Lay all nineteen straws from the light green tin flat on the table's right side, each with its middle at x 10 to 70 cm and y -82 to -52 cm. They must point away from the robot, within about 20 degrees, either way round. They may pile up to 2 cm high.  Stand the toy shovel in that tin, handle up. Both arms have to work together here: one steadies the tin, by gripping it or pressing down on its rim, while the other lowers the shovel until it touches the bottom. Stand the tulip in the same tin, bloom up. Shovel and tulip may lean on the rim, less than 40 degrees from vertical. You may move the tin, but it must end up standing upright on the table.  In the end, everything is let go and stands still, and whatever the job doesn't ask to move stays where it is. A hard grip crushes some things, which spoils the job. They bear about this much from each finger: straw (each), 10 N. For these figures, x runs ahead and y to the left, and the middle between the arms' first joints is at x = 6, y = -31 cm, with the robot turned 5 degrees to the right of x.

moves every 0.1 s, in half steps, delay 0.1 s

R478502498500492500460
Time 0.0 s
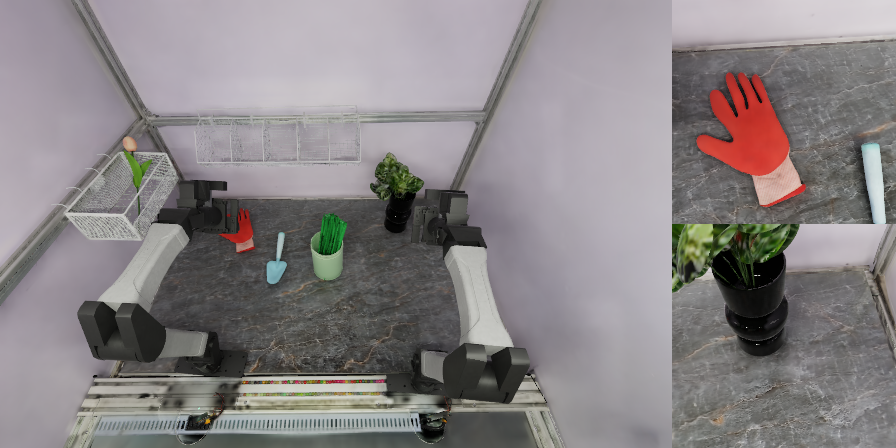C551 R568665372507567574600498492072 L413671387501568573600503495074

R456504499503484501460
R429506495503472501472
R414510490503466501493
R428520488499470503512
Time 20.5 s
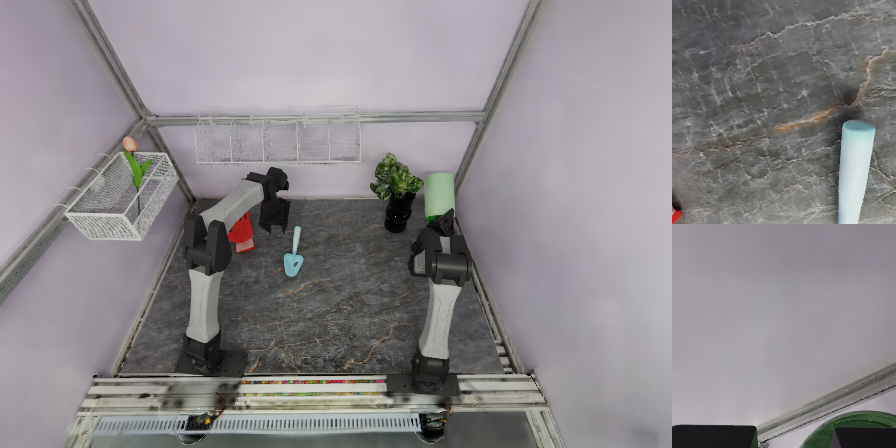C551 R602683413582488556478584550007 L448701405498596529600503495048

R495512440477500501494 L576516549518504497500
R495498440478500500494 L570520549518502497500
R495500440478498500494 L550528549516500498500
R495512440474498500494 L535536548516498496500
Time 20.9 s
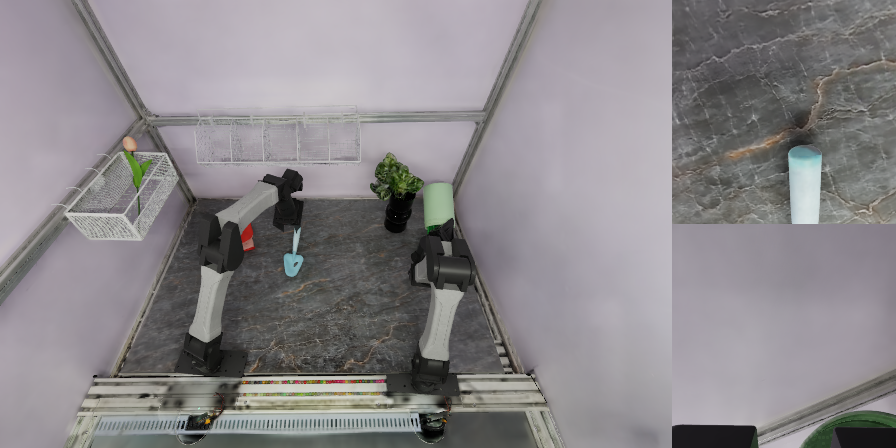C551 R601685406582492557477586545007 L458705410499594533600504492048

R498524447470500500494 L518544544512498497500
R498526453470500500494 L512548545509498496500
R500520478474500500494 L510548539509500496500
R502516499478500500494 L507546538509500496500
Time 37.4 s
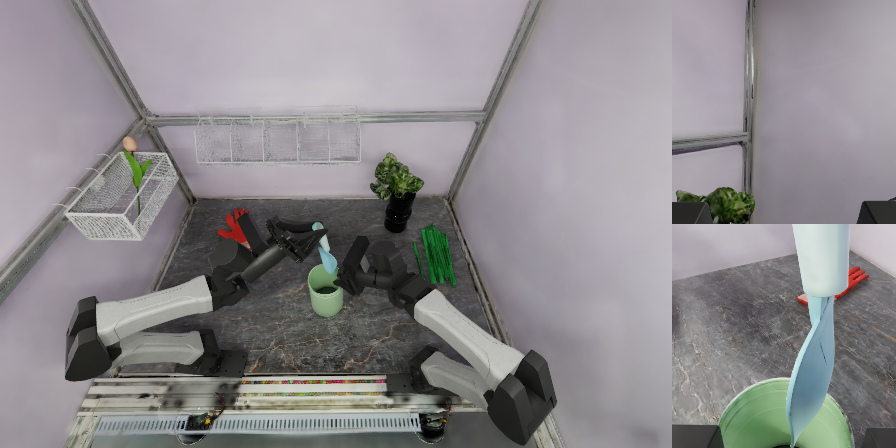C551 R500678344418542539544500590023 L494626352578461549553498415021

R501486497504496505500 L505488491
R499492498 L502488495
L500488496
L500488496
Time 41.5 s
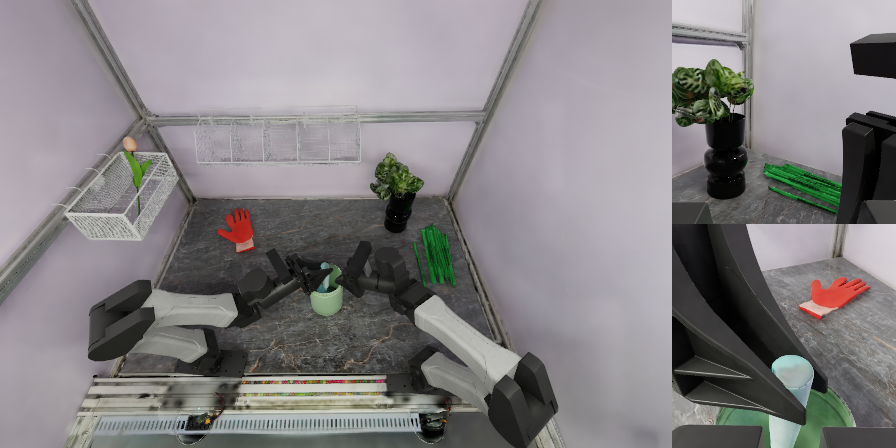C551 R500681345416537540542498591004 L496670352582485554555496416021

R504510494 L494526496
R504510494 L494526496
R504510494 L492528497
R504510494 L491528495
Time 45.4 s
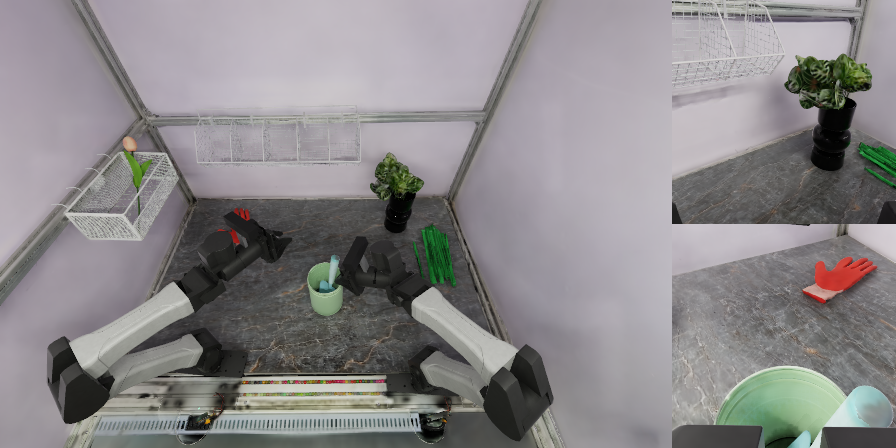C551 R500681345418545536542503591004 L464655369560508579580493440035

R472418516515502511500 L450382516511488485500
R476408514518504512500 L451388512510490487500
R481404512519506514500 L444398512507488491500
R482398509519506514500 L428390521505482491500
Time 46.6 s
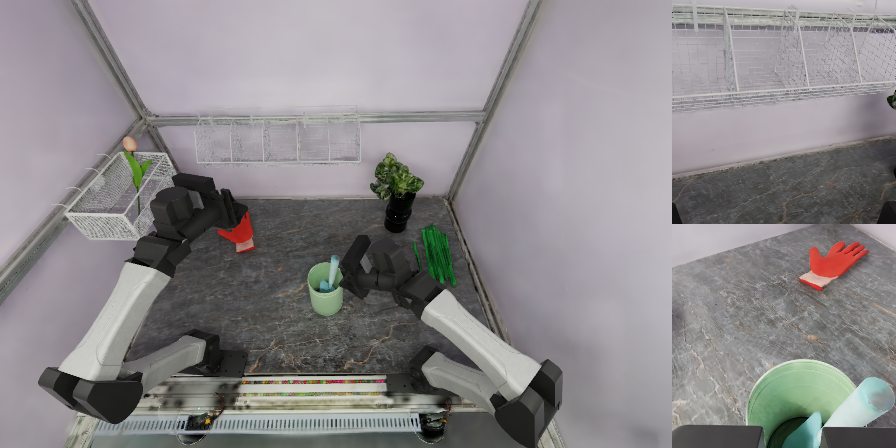C551 R504673337424552539548504588004 L434638380533523591594489468035

R522418476519516514500 L445400503514488497500
R526420474517518515500 L449402497514488498500
R530424473514520514500 L444408495513488499500
R537420463514520514500 L425400502512482502500
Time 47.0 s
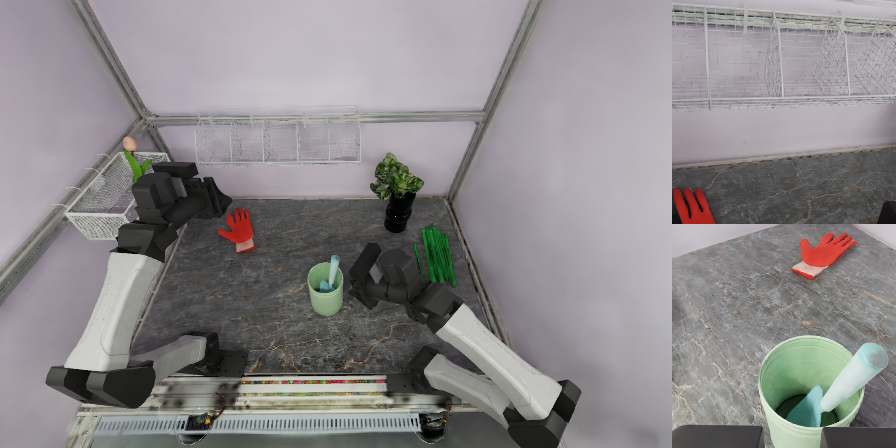C551 R510671330428555543553502585004 L424633382523528593597487480035

R527416476518518517500 L444404499516488502500
R526418479518518518500 L446408496517490504500
R529426475516520517500 L441412494513488505500
R536426466513522516500 L422404500513482505500
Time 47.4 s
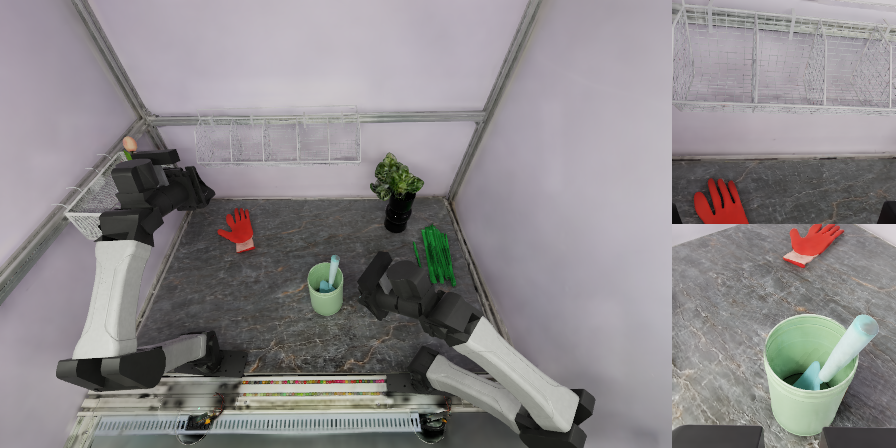C551 R516669323433557547557500582004 L413628384513533593599486491035

R527422480515520520500 L445410497518490506500
R525424492515522522500 L448416493516490507500
R524430496514522523500 L442418491514490507500
R524430490514518523500 L422410495514484507500
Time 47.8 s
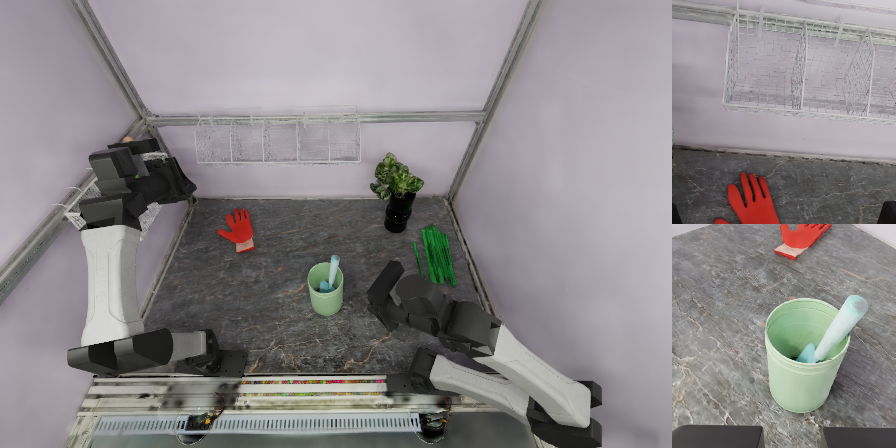C551 R521667317437558552561497579004 L402624385504538593599487501035

R516428496512516525500 L444418495516490508500
R510428503513516527500 L447426492515490509500
R503432507512514530500 L440430490513490510500
R500432504512510530500 L419426492513486510500
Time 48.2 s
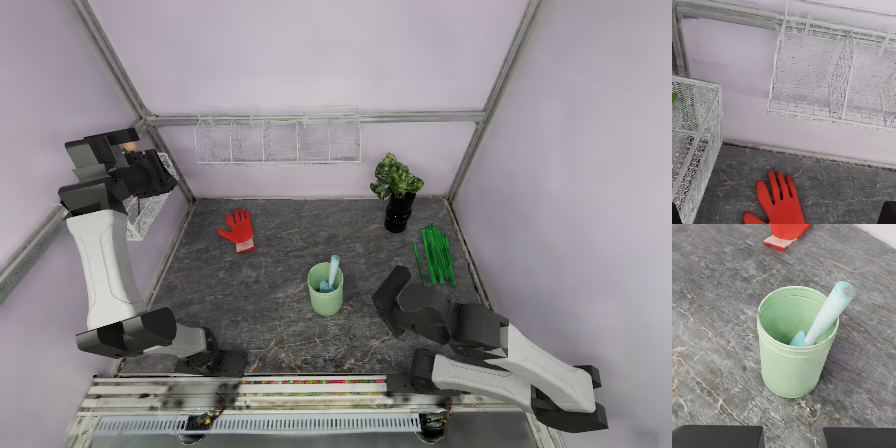C551 R525666315441559555564494576004 L389621385494542590598487512035

R496430506513510531500 L439430493515490511500
R492430506511506532500 L447442492513492510500
R488430507512506534500 L444448490508492510500
R486430508512506534500 L430444492509490511500
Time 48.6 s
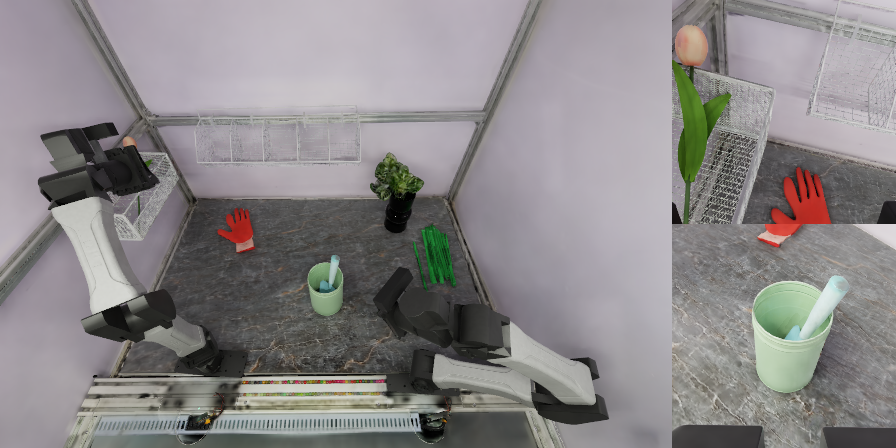C551 R527666314443560556565492575004 L378620385487547587597487521035

R485430506512504534500 L439444495512492513500
R484430509510504535500 L455454490511496511500
R483438507508504531500 L466454490513498510500
R481454506507502523500 L464450491515498511500
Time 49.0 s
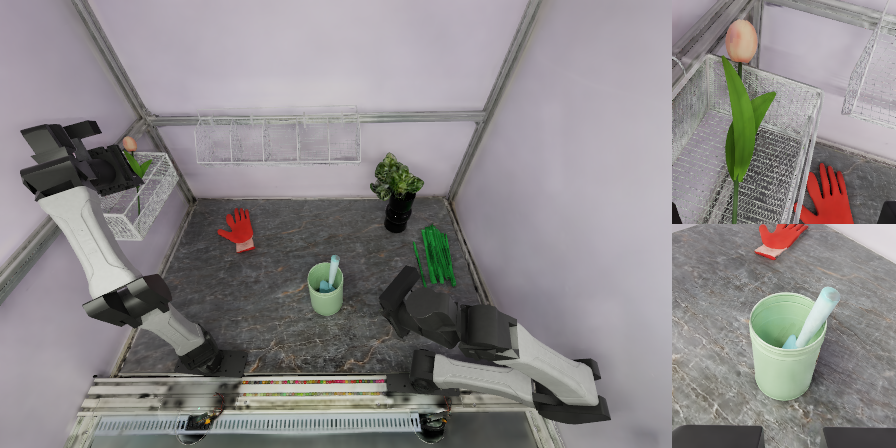C551 R527662315440555558567494574004 L369621384482551584595487528035

R479470506505500517500 L467448494516498513500
R483480505503500514500 L472446496517498515500
R487486505504500509500 L478444498517500515500
R492492501 L480444498518500517500
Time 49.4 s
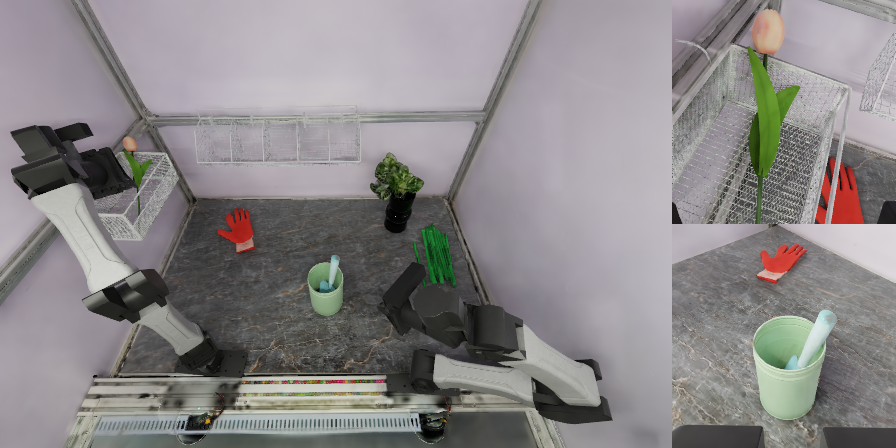C551 R525658315436548560568498573004 L364623383481555581594486531035

R496498500 L478444498519500516500
L478446498517498515500
R502504499 L476448499517498515500
R502506499 L481446501519500514500
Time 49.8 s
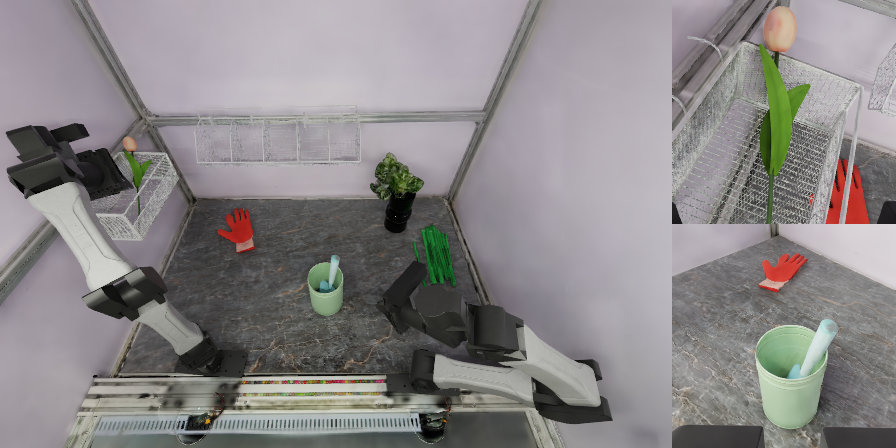C551 R525657316436547560568499573004 L362624383480556581594487532035

R502506499 L487446499519500516500
R502506499 L489440500522502517500
R502506499 L492440501522502517500
R502506499 L493440503522502517500
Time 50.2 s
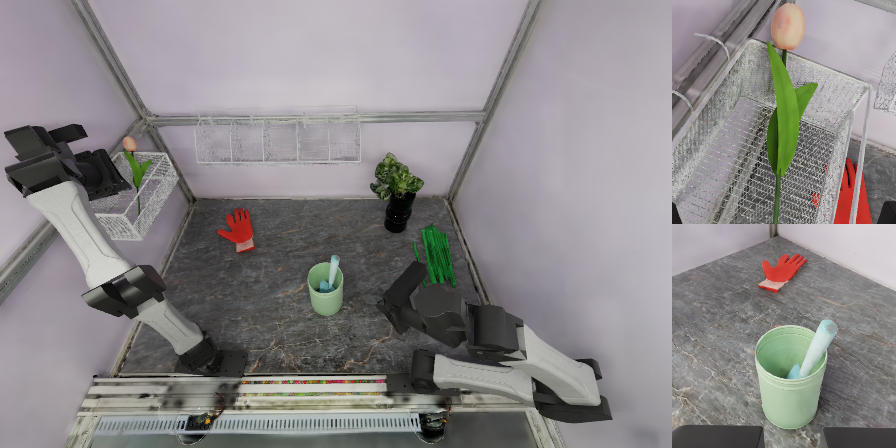C551 R525657316436547561568499573004 L361624383480557580593486533035

R502506499 L493440503522502517500
R502506499 L493442503520502518500
R502506499 L493444503519502516500
R502506499 L495452504517500515500
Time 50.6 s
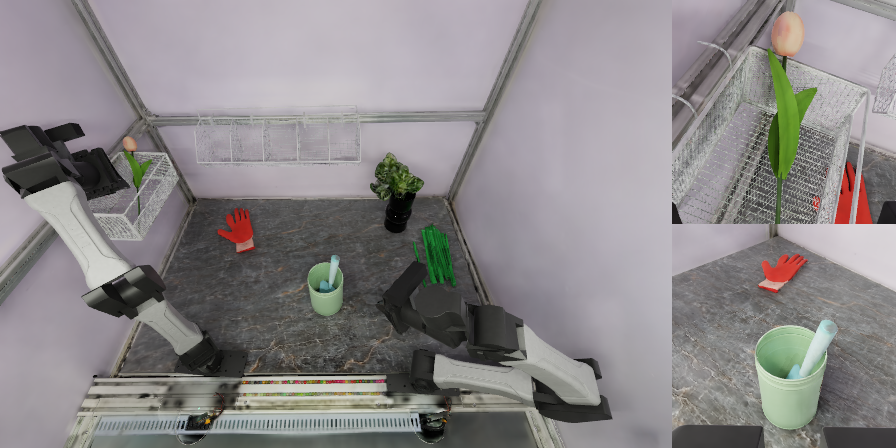C551 R525657316436547561568499573004 L360621383479553582594488532035

R502504499 L497470503510500509500
R502506499 L499486503506500504500
R502504499 L500496500
R502506499
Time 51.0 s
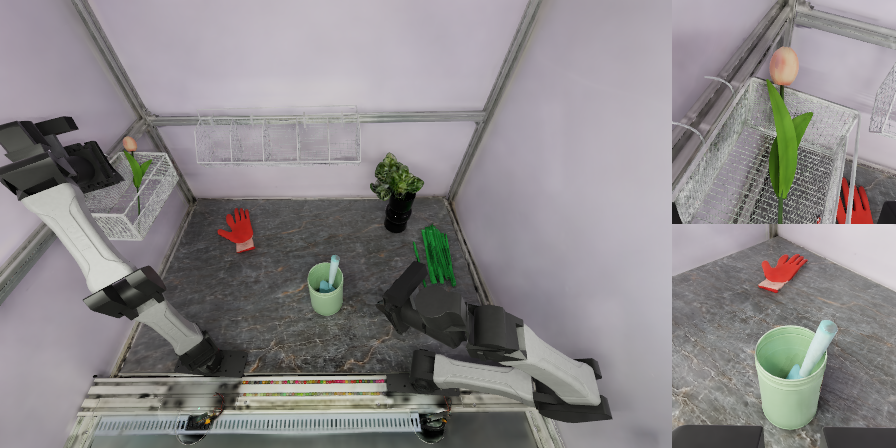C551 R525657316436547561568499573004 L359617383477547585594490531035

R502504499 L502504499
R502506499 L502510499
R500504500 L500512500
R500504500 L500512500
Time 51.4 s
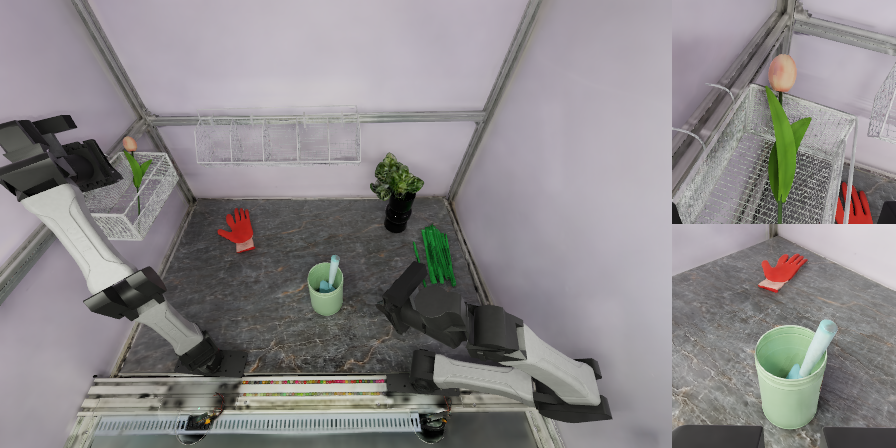C551 R525657316436547561568499573004 L360616383476546586595491531035

L500508500
L500508500
L500506500
L500504500
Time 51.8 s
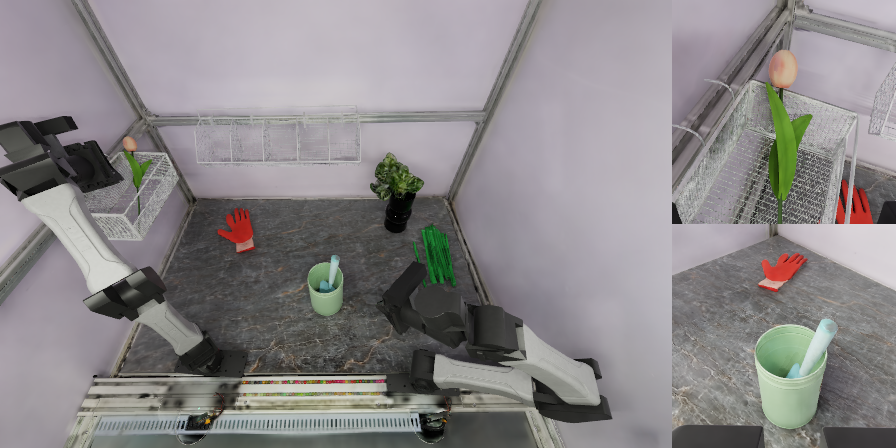C551 R525657316436547561568499573004 L360617383477547585595490531035

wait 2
L497508514
L492516529497502499500
L485528554497504497500
L476536574497504497500
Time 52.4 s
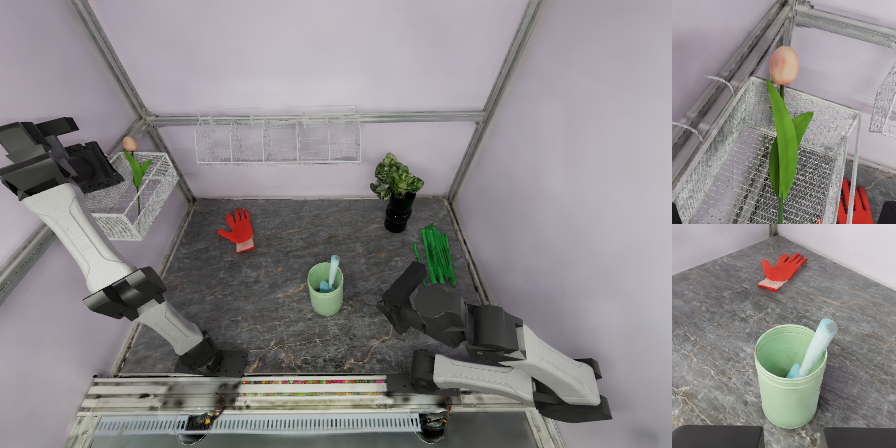C551 R525657316436547561568499573004 L359618384477548585595490531035

L470546590496504495500
L469542588
L475524566500500500500
L480510556
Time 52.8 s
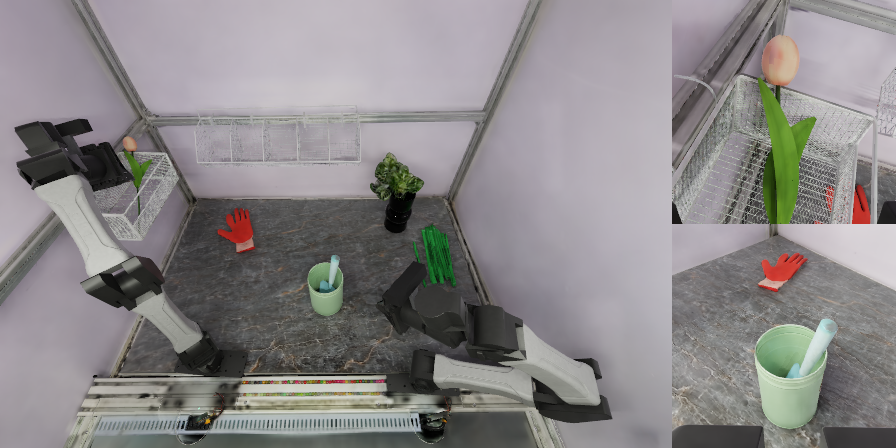C551 R525657316436547561568499573004 L357627396483553583595487527035

L481506549504498505500
L482510546503496503500
L483514542
L482516540
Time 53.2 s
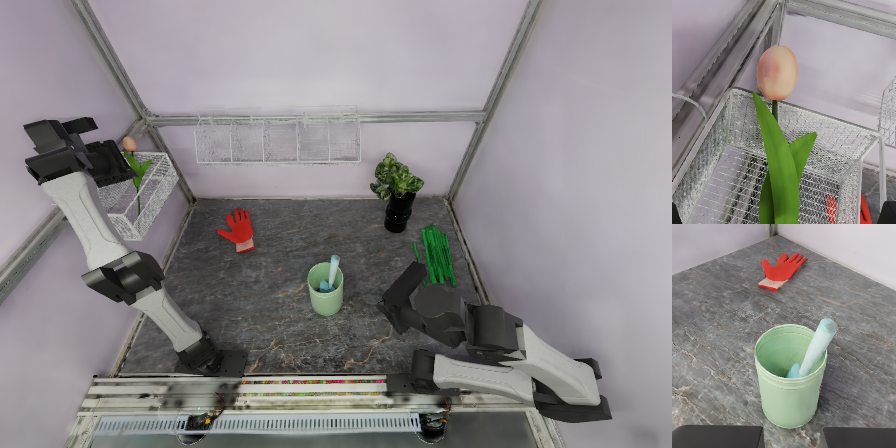C551 R525658316436547561568499573004 L356627400484552584596487526035

L483516537
L485520537
L485524537
L485526532
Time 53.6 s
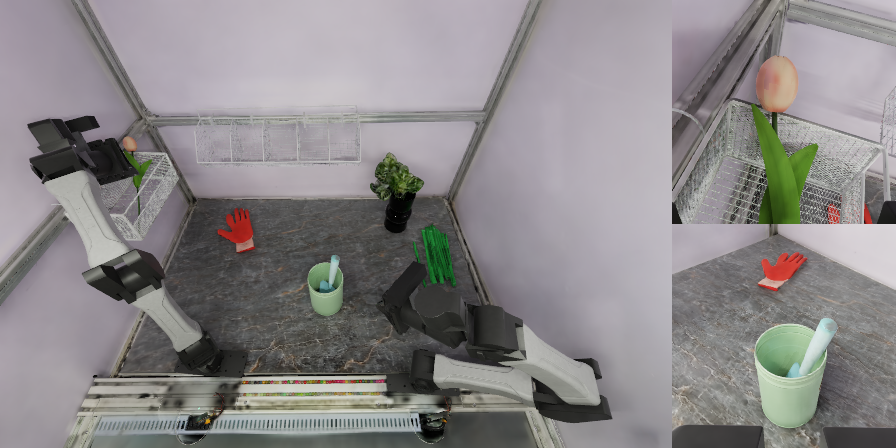C551 R525658316436547560568499573004 L355627403483550585596487526035

L484528530
L484530530
L487530527
L489530526
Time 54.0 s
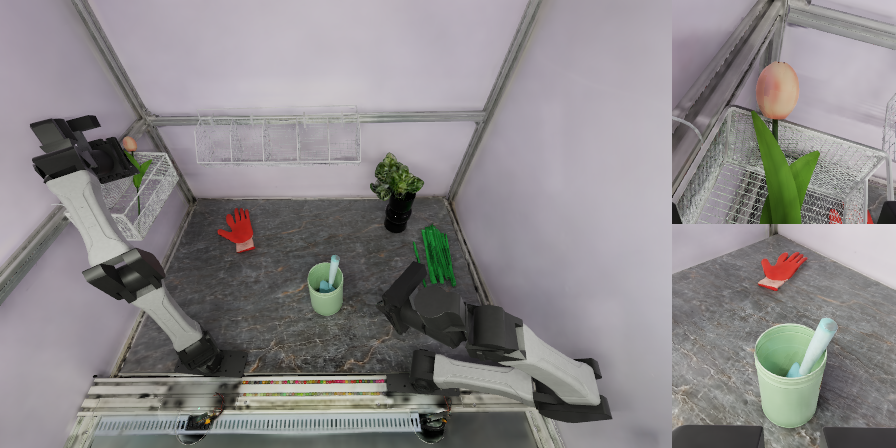C551 R525658316436547560568499573004 L355628404483549585596488527035

L488528522
L489526522
L489526520
L489526520
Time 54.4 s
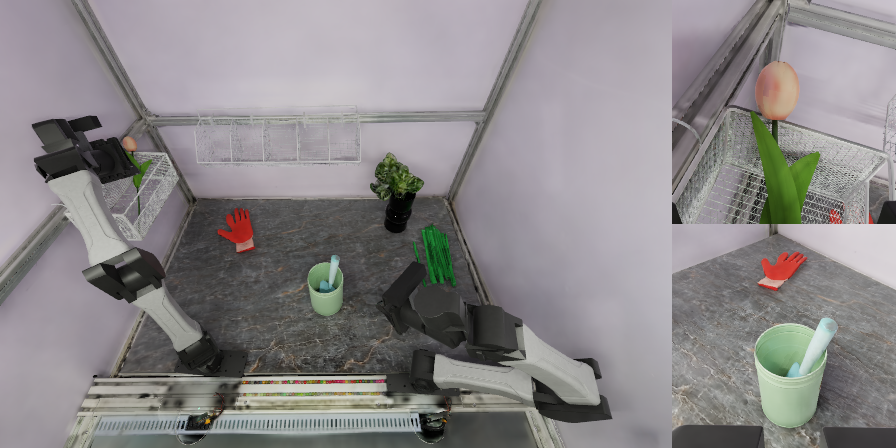C551 R525658316436548560568499573004 L355628404483549585596488527035

L490522517
L492516512
L495506504
hold
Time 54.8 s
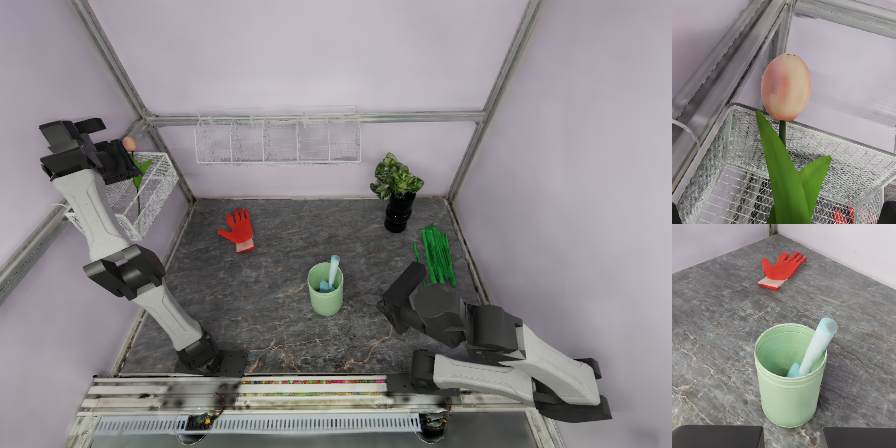C551 R525658316436548560568499573004 L353632407482551584595487528035

L502494499
L502494499
L502494499
L502494499
L502496499
L502496499
L502496499
L502496499
L502496499
L502496499
L502496499
L502496499
L502496499
L502496499
L502496499
L502496499501502502465
L502496499501502502465
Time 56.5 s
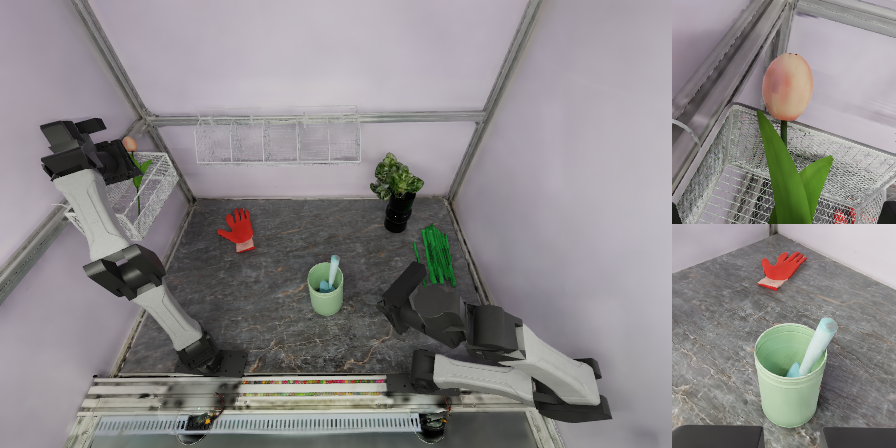C551 R525658316436548560568499573004 L353632407481552584595488529022

L501496497501502502478
L502496499
L501496497
L501496497
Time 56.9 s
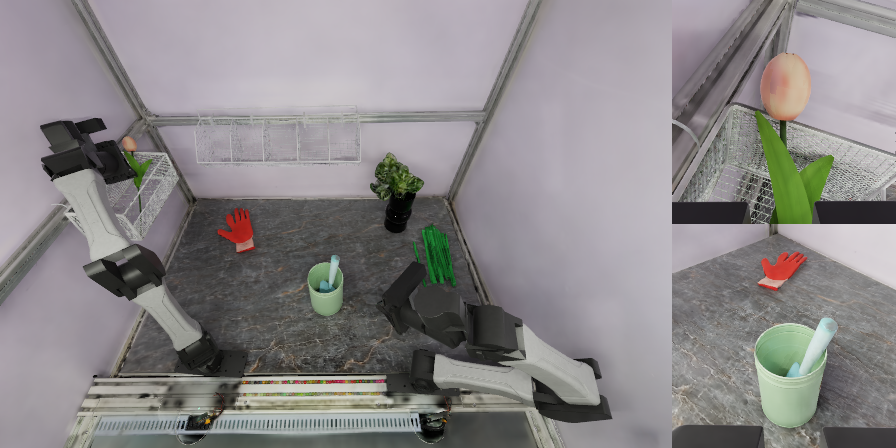C551 R525658316436548560568499573004 L353632407481551584595488529004

hold
hold
hold
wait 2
L498476501512500502496
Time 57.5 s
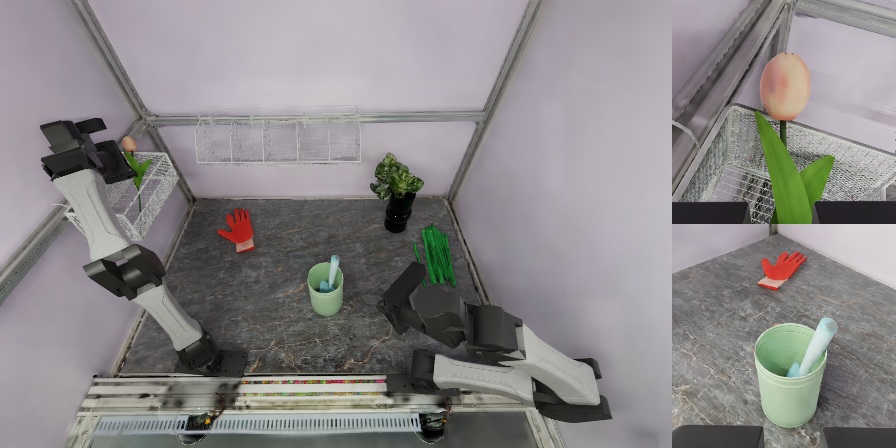C551 R525658316436548560568499573004 L353632407482551584595488528004

L493454505519498503496
L492418506533498506496
L490390502542498509496
L491358493553498513497
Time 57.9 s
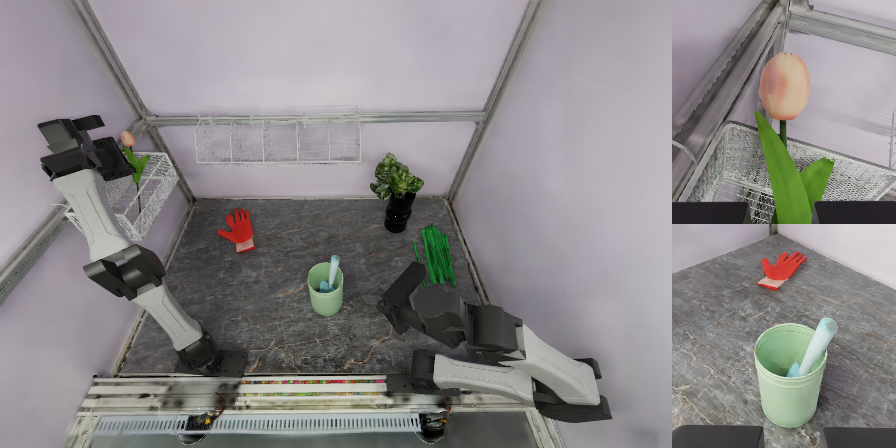C551 R525658316436548560568499573004 L353628409482546587596488526004

L494336485560498514497
L504326479563500517497
L510328477561504518497
L516336470559506517497
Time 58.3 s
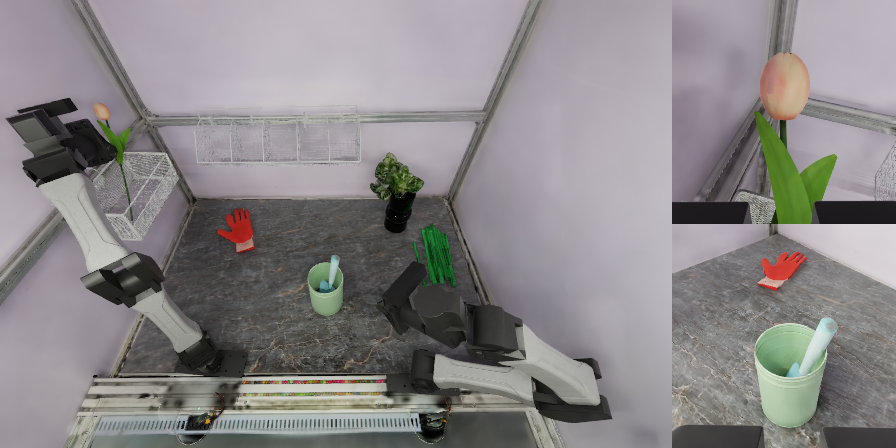C551 R525658316436548560568499573004 L352607407479519596597489523004

L517348467554508517497
L530360462550510516497
L545366458548512517497
L566390460538518513497
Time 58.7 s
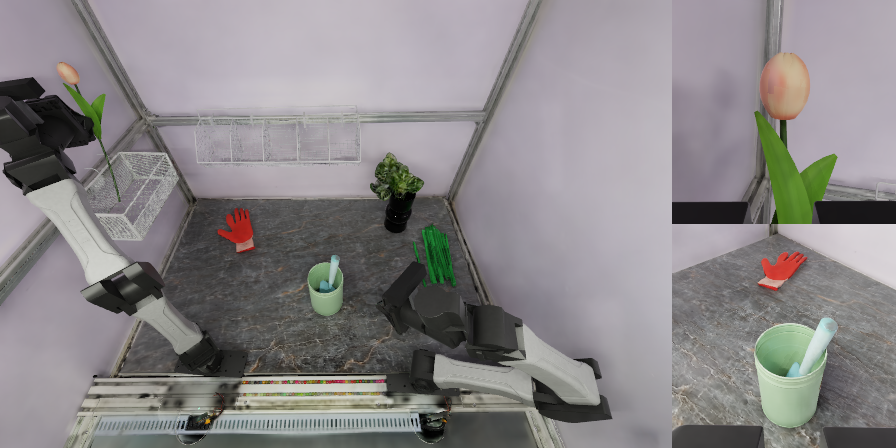C551 R525658316436548560568499573004 L354584403482491598598494518004

L579416466530520509497
L573446479520520502497
L576478490512522497497
L582496501506524493497
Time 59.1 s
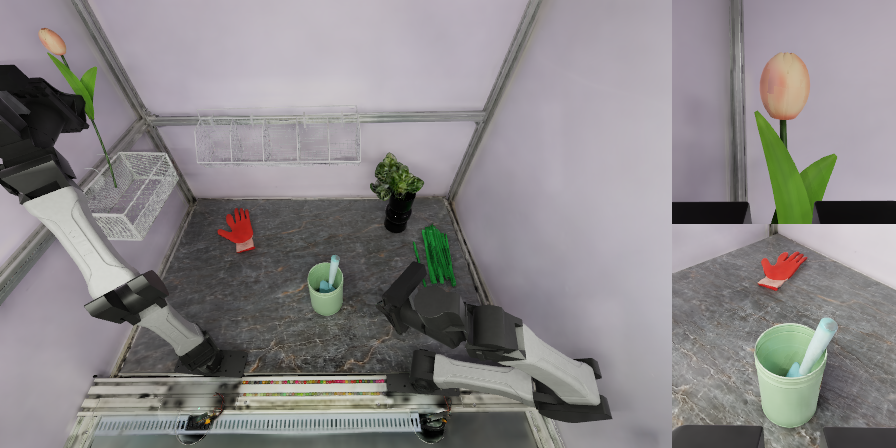C551 R525658316436548560568499573004 L365569396491474596600501509004

L588508503501526493497
L564506502501520493497
L564508498501520493497
L570514497500522494497
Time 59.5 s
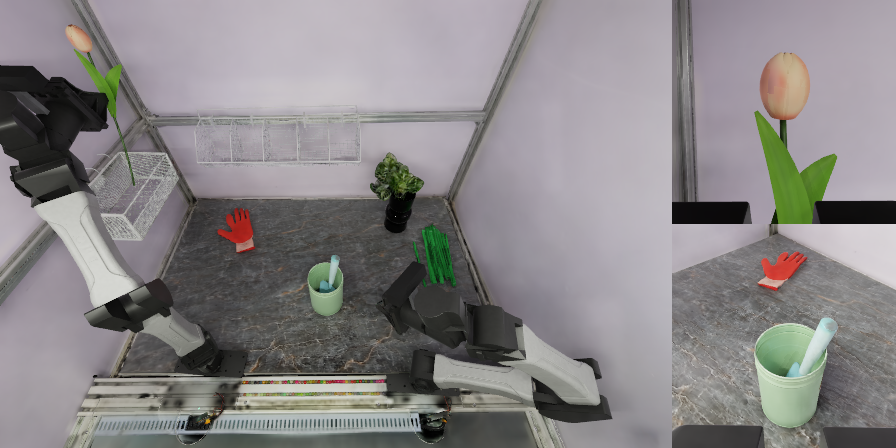C551 R525658316436548560568499573004 L379568396503471596600500496004

L586520499500526494497
L568516498500522494497
L566516497500520494497
L568520496498522496497
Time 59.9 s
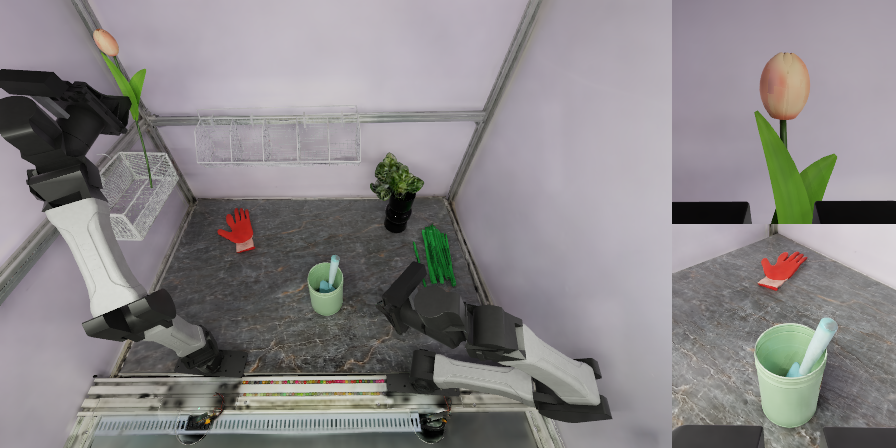C551 R525658316436548560568499573004 L392569395515471595599500484004

L584530498498528494497
L562526498498520494497
L561526497498522494497
L567526494498524496497
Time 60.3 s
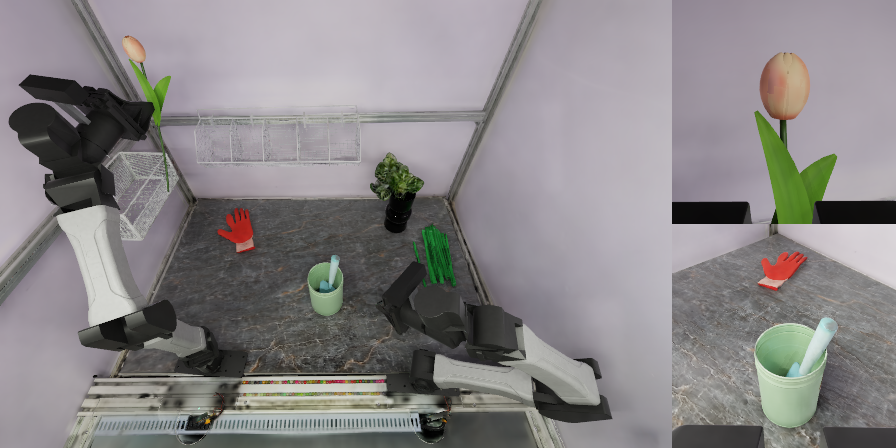C551 R525658316436548560568499573004 L403572394526472592596499473004

L581534493498528496497
L563528496498522496497
L562528492498522496497
L565528491498524496497
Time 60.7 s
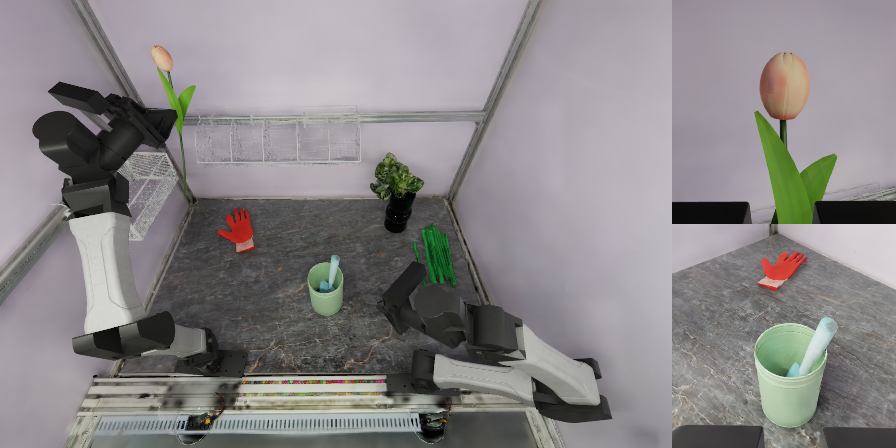C551 R525658316436548560568499573004 L416576392539472588591500459004

L582536488496528495497
L562530492496522495497
L561532490498522496497
L563534489498524496497
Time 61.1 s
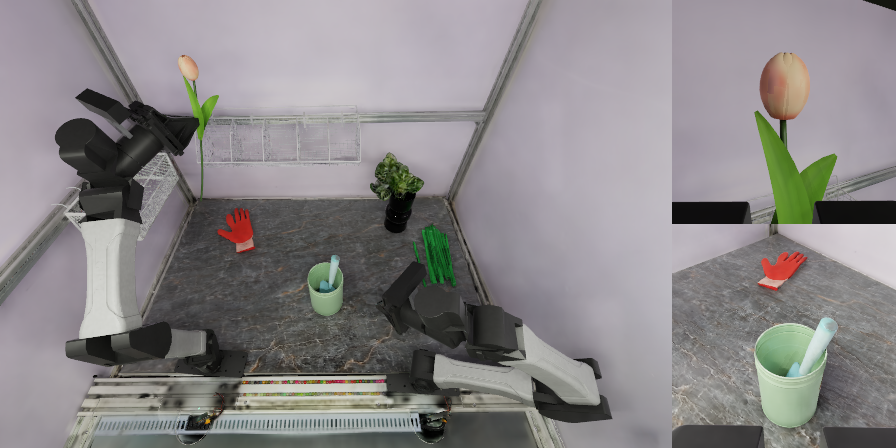C551 R525658316436548560568499573004 L426579389550472582585500448004

L578542485498528496497
L560532488498522496497
L559532486498522496497
L562534483498524496497
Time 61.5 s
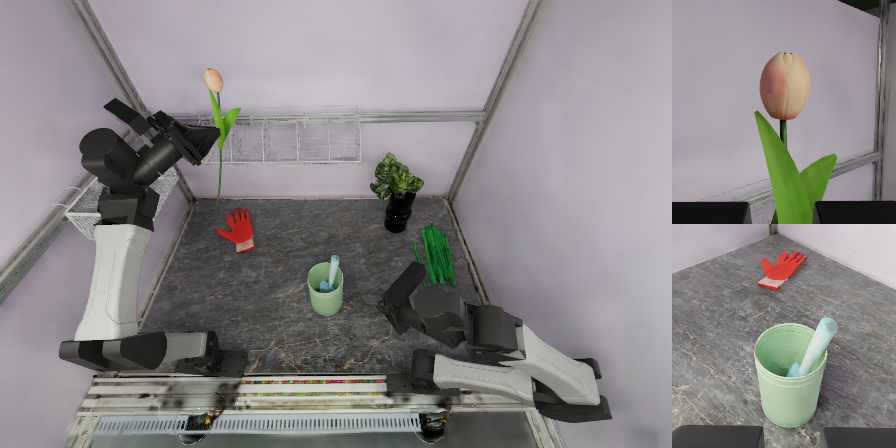C551 R525658316436548560568499573004 L438584387561472575578500437004

L577540477498528496497
L559536485497520497497
L559536485497520497497
L560538482498522496497
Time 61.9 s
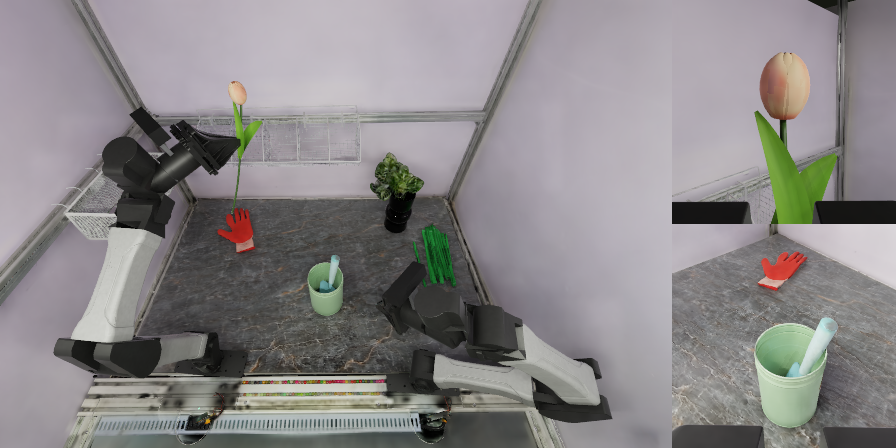C551 R525658316436548560568499573004 L449588383570472566568501427004

L573546477498526496497
L556538484497520497497
L556538484497520497497
L558538478499522498497
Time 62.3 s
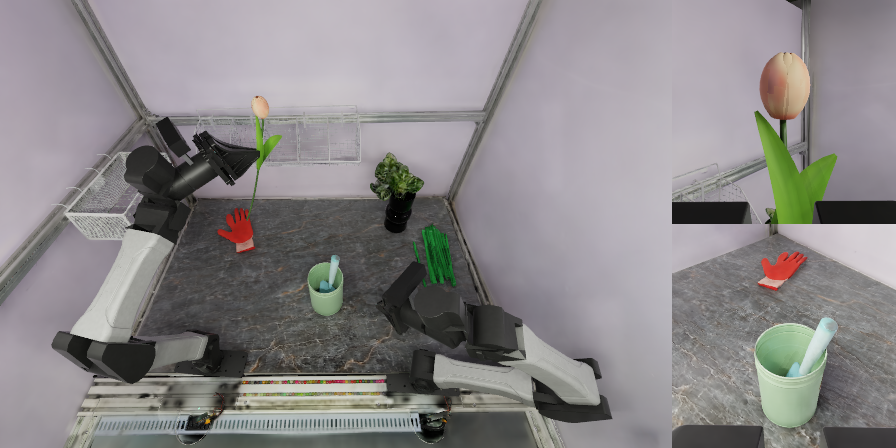C551 R525658316436548560568499573004 L460593379579472555558501418004

L573550472497526499497
L555544482496520500497
L554542480497520499497
L558544478499520498497
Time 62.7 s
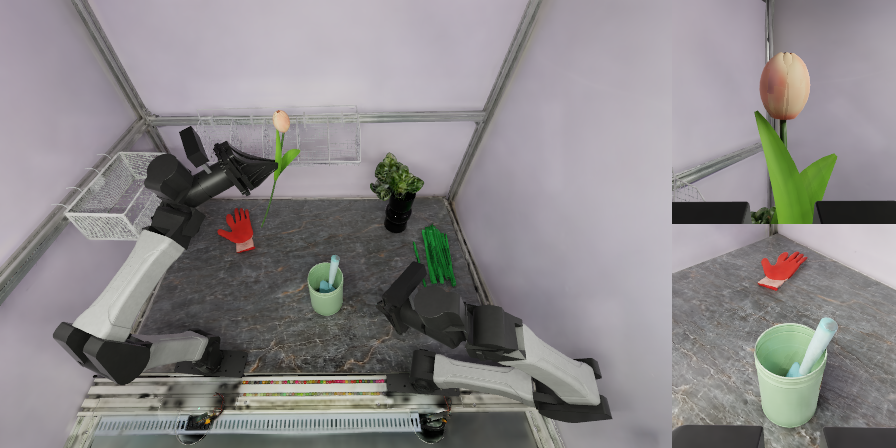C551 R525658316436548560568499573004 L469598374585472545548501412004

L573556472497524499497
L558550483496518500497
L554550484496518500497
L560552484496518500497
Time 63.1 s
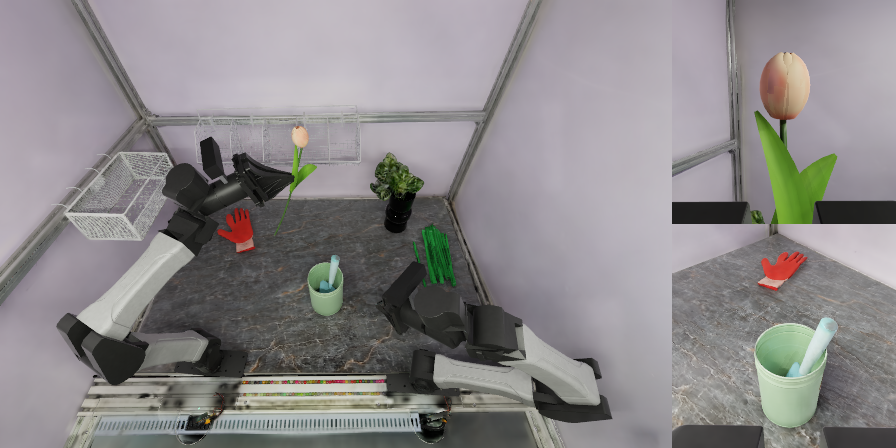C551 R525658316436548560568499573004 L479602368589471534536502407004

L575568478494524500497
L562564488493518503497
L557564487493516503497
L559562480494516502497
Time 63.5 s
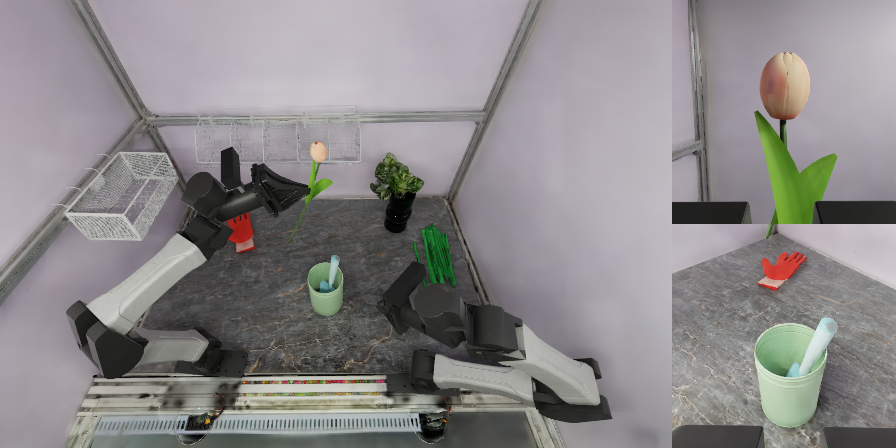C551 R525658316436548560568499573004 L489608362593471523525502403004

L570566469496520502497
L557562481494516502497
L554566484494514502497
L556566477494514502497
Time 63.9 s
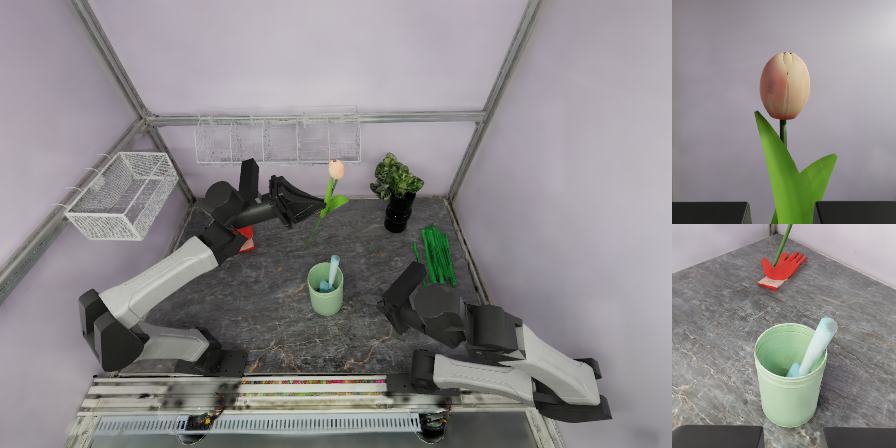C551 R525658316436548560568499573004 L497613356595471513514503401004

L562568466494518502497
L554562474495514504497
L544560482495510504497
L536554483497508503497
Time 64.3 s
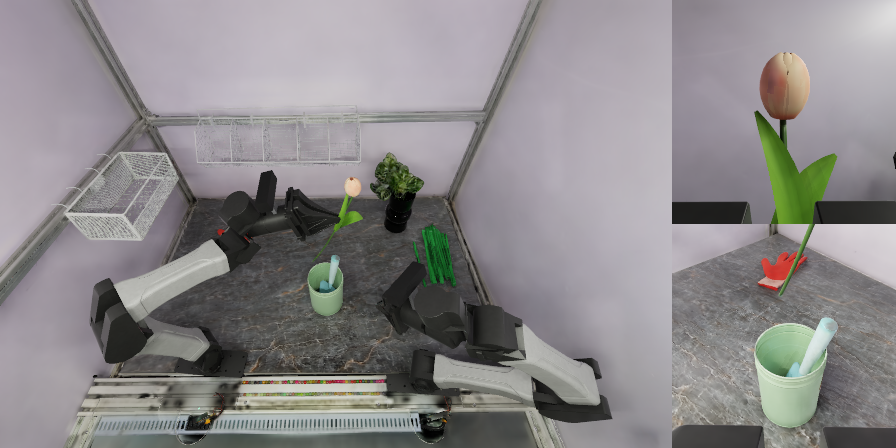C551 R525658316436548560568499573004 L505618350596471504505502400004

L534554484496508502497
L531554487495506504497
L527552493493504505497
L524548495493502505497
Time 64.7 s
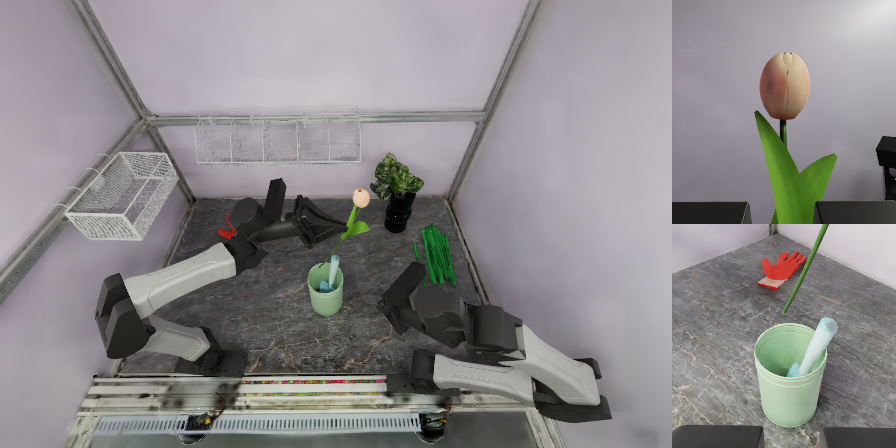C551 R525658316436548560568499573004 L509621346596471498499503400004

L521546498495502504497
L521548498493502505497
L522550500493502505497
L521552498493502505497
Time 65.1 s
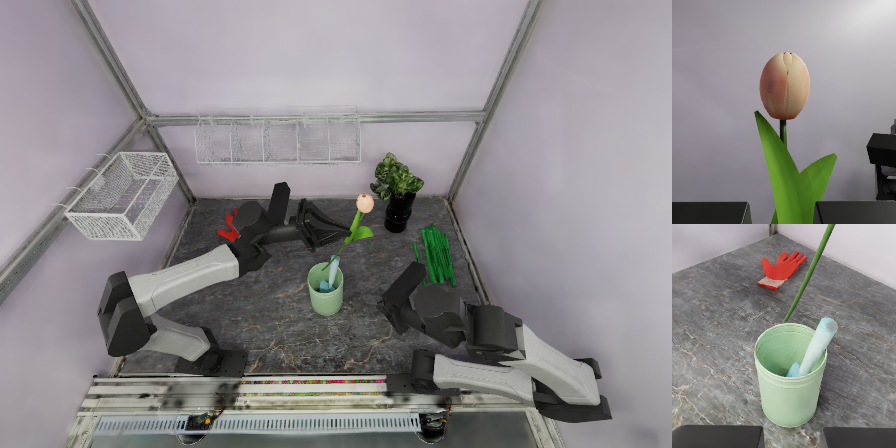C551 R525658316436548560568499573004 L511623343595470495496504400004

L520548501493500505497
L514544503494500507497
L511540506494498507497
L510538509493498505497
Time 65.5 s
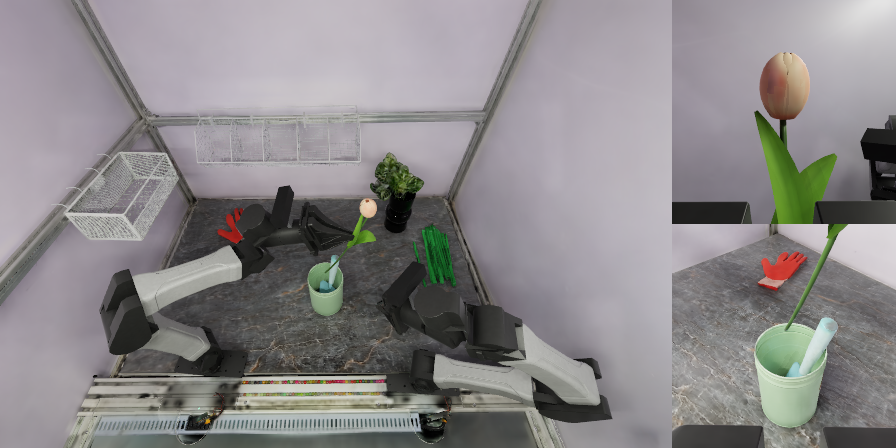C551 R525658316436548560568499573004 L512624342595470494495504400004

L510538509492498506497
L510538509492498506497
L510536509492498507497
L507524506493498505497
